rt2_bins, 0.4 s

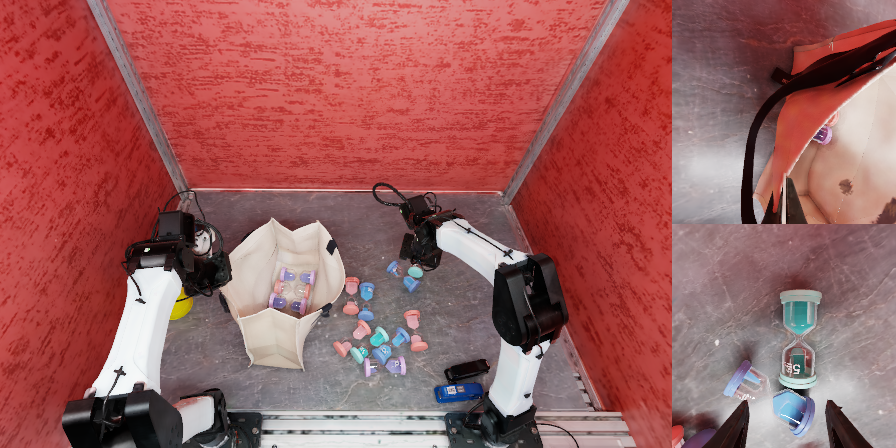R 410 -185 93, 31 -8 -95, -30 -95 -2, 54. L 278 294 206, 41 -24 -88, 20 -92 34, 2. Camera -120 58 888, 63 -2 -77, 0 -100 2

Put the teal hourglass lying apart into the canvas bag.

0 131 126 116 128 128 127 104 128 128 128 128 128 128 255
